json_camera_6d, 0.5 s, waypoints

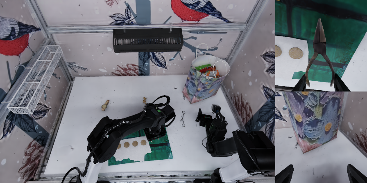R 406 118 909, 21 -61 76, 98 16 -14, 93. L 89 247 853, 5 62 78, 95 -28 16, 46. Camera 886, -1 -64 -77
{"right": {"position": [0.406, 0.118, 0.909], "rotation": [0.030, -0.776, -0.630, 0.977, 0.155, -0.145], "gripper": 0.093}, "left": {"position": [0.089, 0.247, 0.853], "rotation": [-0.321, -0.730, 0.604, 0.946, -0.280, 0.164], "gripper": 0.046}}

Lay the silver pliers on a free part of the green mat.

{"right": {"position": [0.406, 0.118, 0.909], "rotation": [0.030, -0.776, -0.630, 0.977, 0.155, -0.145], "gripper": 0.093}, "left": {"position": [0.118, 0.248, 0.877], "rotation": [-0.711, -0.532, 0.459, 0.703, -0.548, 0.454], "gripper": 0.041}}
